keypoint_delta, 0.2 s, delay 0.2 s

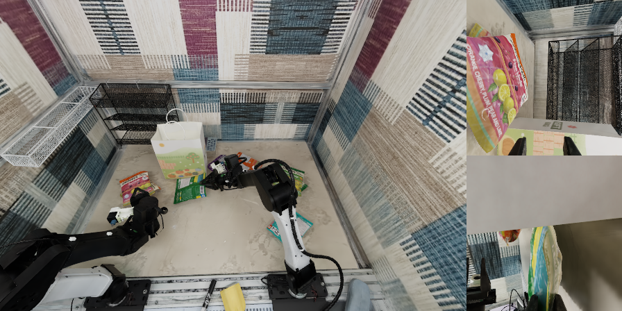R -136 757 516, -93 37 1, 37 93 0, 11. L -370 663 405, -55 18 82, -1 -98 20, 29. Camera 807, 1 73 68, 100 -1 0

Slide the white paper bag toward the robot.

R501500499502505500499496500 L500500500500496501500504499
